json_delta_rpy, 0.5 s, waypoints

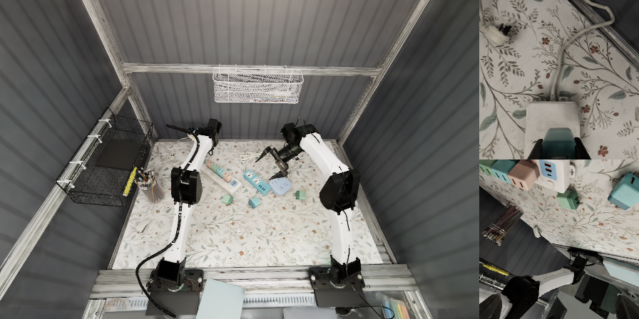R 381 -45 210, -23 75 -62, -64 -60 -49, 94. L 574 263 116, 41 42 -81, 75 -67 3, 26. Camera -112 80 887, 63 -2 -78, -2 -100 1

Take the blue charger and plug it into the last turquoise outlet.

{"right": {"position": {"x": 0.3, "y": -0.6, "z": 0.6}, "rotation": {"roll": -0.3, "pitch": 0.4, "yaw": 0.1}, "grip": 1.00}, "left": {"position": {"x": -8.4, "y": -4.9, "z": -17.7}, "rotation": {"roll": 0.5, "pitch": 2.2, "yaw": -0.1}, "grip": 0.00}}
